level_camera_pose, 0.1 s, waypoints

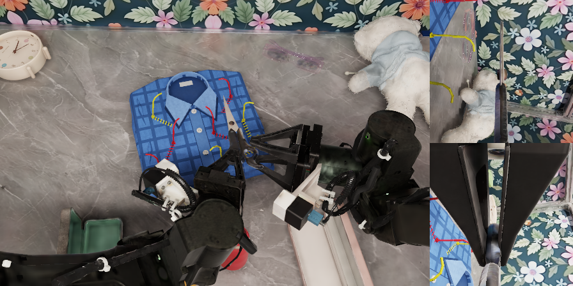R 74 533 310, -96 9 25, -4 -98 20, 42. L 33 533 298, 29 17 94, -3 -98 19, 8. Camera 702, 1 85 52, 100 -1 0
R518633328404509525496402520042 L508633325529517594497402519008

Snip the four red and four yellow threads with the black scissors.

R518633328404509526496402520041 L508633325529516594497402518000
